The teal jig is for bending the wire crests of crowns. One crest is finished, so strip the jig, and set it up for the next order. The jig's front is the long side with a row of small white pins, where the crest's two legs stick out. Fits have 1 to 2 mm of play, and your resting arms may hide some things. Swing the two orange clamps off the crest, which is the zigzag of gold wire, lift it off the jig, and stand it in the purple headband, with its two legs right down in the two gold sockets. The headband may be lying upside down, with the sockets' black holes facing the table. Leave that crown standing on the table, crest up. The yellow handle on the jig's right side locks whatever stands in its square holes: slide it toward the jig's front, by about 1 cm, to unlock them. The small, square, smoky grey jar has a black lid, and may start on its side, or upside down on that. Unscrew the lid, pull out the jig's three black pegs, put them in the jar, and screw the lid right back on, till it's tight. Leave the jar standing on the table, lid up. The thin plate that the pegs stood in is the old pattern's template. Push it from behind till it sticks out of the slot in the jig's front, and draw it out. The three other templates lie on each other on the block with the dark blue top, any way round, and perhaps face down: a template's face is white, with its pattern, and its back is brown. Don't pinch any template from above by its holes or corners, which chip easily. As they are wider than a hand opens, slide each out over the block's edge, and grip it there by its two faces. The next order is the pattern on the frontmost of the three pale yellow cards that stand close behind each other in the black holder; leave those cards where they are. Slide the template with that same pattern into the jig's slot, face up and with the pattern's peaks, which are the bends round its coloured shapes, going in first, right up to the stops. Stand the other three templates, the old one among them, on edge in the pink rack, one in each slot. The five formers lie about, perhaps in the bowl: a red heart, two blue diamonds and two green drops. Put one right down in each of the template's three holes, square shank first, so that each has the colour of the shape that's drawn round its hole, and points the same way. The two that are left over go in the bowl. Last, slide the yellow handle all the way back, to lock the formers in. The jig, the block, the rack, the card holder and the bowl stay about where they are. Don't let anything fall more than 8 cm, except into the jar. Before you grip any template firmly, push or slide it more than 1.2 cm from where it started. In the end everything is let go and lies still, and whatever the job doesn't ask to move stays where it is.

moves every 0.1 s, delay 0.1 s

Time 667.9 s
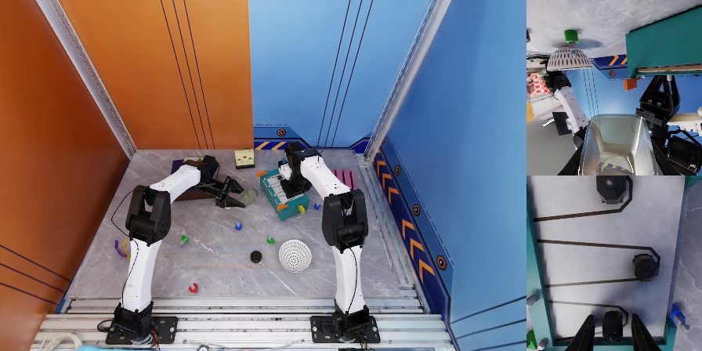C549 R530695400493599515589499546033 L488681385593525472532490594045

hold
hold
hold
hold
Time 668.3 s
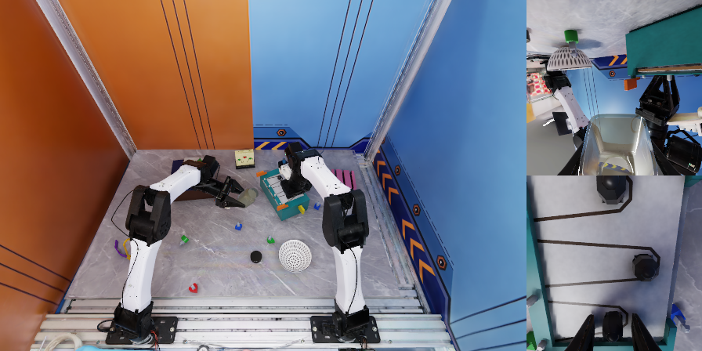C549 R530695400492598516589499546033 L488681385593525472532490594045

R500499500501501498492
R500500500500501498492
R501499501500501499484
R503500501500501499484
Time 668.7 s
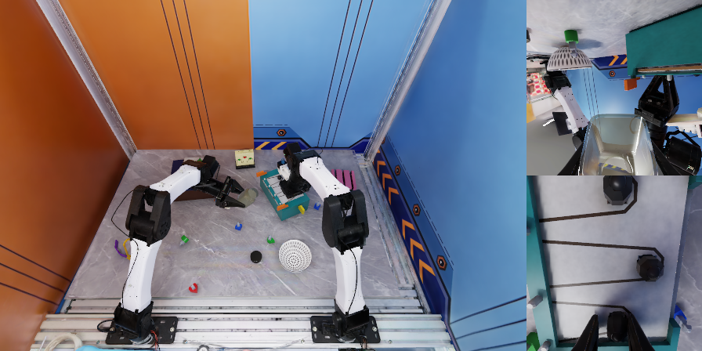C549 R529695400494598517589497546018 L488681385593525472532490594045

R503500501500500499487
R500500500499500500490
R500500499499500501494
R500500499499500501494
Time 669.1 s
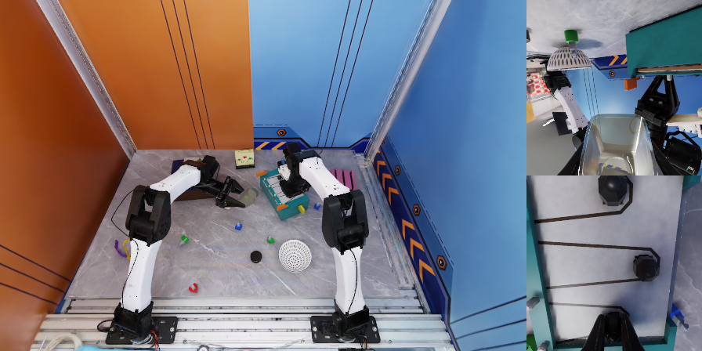C549 R530695400495598518589497546015 L488681385593525472532490594045

R500500499499500501494
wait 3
R502492493496500499490
R504483486493500498490
R503474485493499498490
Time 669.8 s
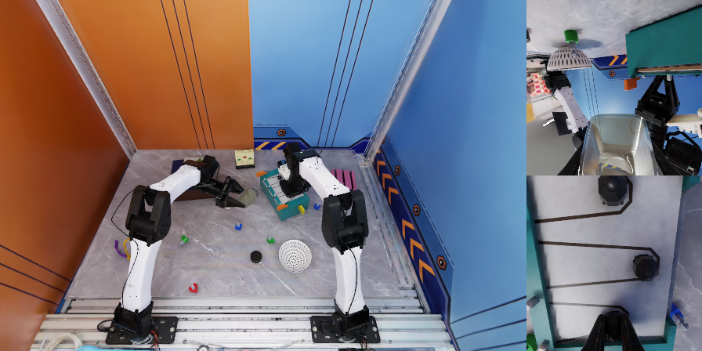C549 R530694400495598517589497546015 L488681385593525472532490594045

R503470483493499499490
R498465486495498502490
R492460493498498505490
R481451494504495510490
